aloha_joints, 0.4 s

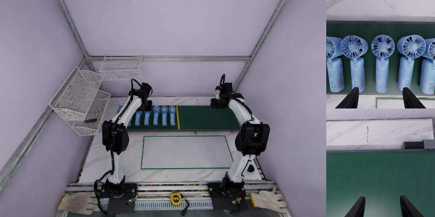R joints -3 111 100 -47 -1 -2, 495 -316 175, 52 0 -85, 0 -100 0, 50. L joints -17 119 115 -65 -6 -17, 466 175 170, 38 0 -93, 0 -100 1, 57. Camera -118 64 894, 63 -1 -78, -1 -100 1
[-0.305, 2.071, 2.001, -1.141, -0.107, -0.301, 0.61, -0.058, 1.936, 1.749, -0.826, -0.020, -0.032, 0.54]

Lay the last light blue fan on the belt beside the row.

[-0.310, 2.053, 2.024, -1.188, -0.109, -0.305, 0.61, -0.058, 1.937, 1.749, -0.826, -0.020, -0.032, 0.55]
